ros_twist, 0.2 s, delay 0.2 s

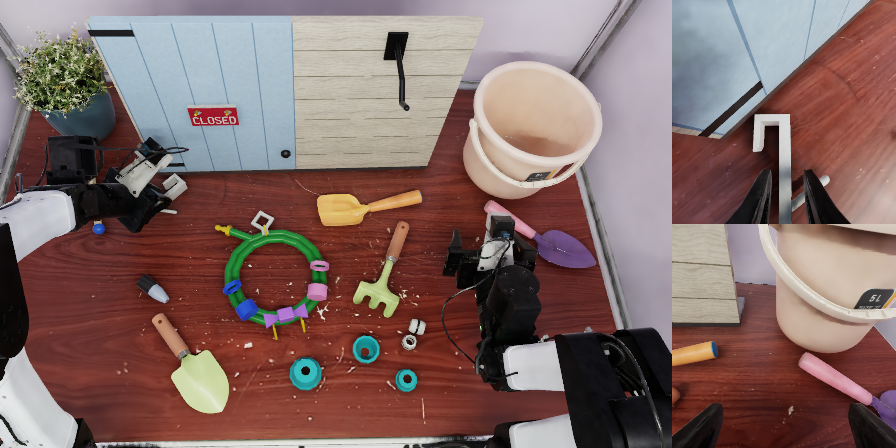R 350 -312 83, 94 -12 -33, -9 -99 11, 88. L 450 259 34, 48 -44 -76, -68 -73 0, 25. Camera -7 -7 861, 44 -6 -90, -2 -100 5

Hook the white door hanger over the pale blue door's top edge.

right_twist: {linear: {x: 0.000, y: 0.000, z: 0.000}, angular: {x: 0.00, y: 0.00, z: 0.00}}
right_gripper: {position: 0.088}
left_twist: {linear: {x: 0.009, y: -0.008, z: -0.017}, angular: {x: 0.00, y: 0.00, z: 0.00}}
left_gripper: {position: 0.025}
